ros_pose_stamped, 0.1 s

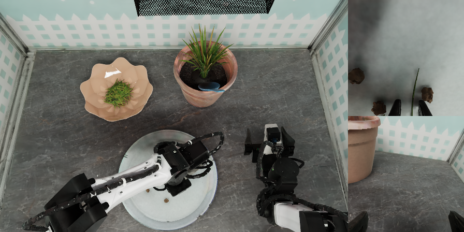R 360 -310 109, 98 -3 -22, 0 -98 17, 94. L 224 -25 23, 0 0 -100, -86 -52 0, 17. Camera 58 -34 916, 40 1 -91, 0 -100 -1
right_pose: {position: {x: 0.3599, y: -0.3102, z: 0.1085}, orientation: {x: 0.778, y: 0.056, z: 0.622, w: 0.066}}
right_gripper: {position: 0.0944}
left_pose: {position: {x: 0.2236, y: -0.0248, z: 0.0230}, orientation: {x: -0.871, y: 0.492, z: 0.002, w: 0.002}}
left_gripper: {position: 0.0171}

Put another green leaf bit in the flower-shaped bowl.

right_pose: {position: {x: 0.3599, y: -0.3102, z: 0.1087}, orientation: {x: 0.778, y: 0.056, z: 0.622, w: 0.066}}
left_pose: {position: {x: 0.2199, y: -0.0248, z: 0.0210}, orientation: {x: -0.869, y: 0.495, z: 0.002, w: 0.000}}
left_gripper: {position: 0.0174}
